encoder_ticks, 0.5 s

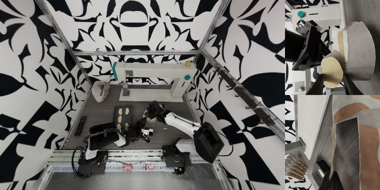R joints 33 76 41 -13 7 96, 310 -131 106, 62 25 -74, -67 -33 -67, 5. L joints -70 120 35 84 -35 93, 227 -89 102, 79 -62 -3, 2 8 -100, 32. Camera -71 -41 802, 62 -5 -78, -7 -100 1
2425,2916,2518,1896,2128,3135,5,1253,3408,2448,3008,1654,3111,32

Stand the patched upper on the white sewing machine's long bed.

2446,2915,2519,1866,2029,3141,0,1235,3363,2448,2913,1568,3102,26
